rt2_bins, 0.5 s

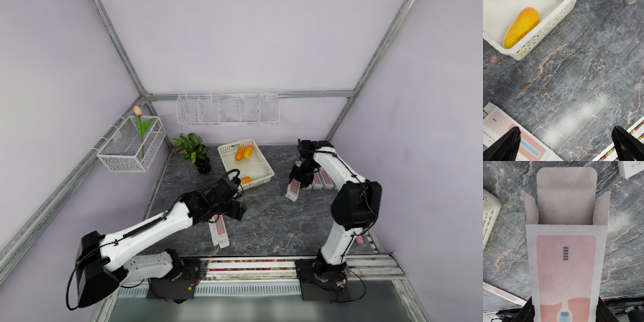R 341 -239 136, -10 19 -98, -49 -87 -12, 48. L 218 52 167, 38 -40 -84, -48 -86 19, 87. Camera -47 22 791, 64 1 -77, 1 -100 0

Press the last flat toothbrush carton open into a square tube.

0 164 109 112 110 101 166 151 125 148 110 140 152 165 2
